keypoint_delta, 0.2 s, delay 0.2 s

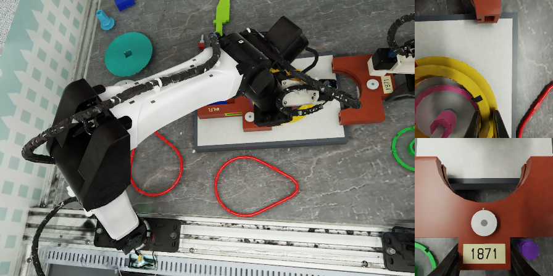R 261 655 315, -52 86 1, 0 -1 100, 50. L 39 632 259, 33 95 -2, -5 -1 -100, 11. Camera 712, -19 93 32, 98 20 0

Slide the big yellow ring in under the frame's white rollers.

R500500500500499540500500460 L486498501506498514504498492
